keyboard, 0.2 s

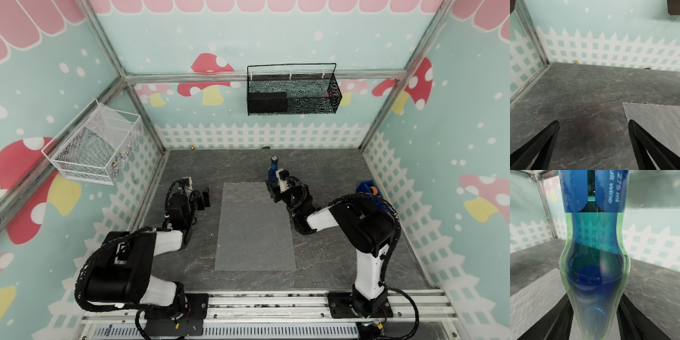R 77 677 500, -52 10 85, 85 -1 52, 50. L -255 691 453, -3 31 95, 100 -5 5, 93. Camera 796, 0 77 63, 100 0 0

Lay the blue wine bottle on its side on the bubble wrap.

R> a2 r2 s5 k2 q2 l3 x18 L> r3 s2 k1 e3 j1
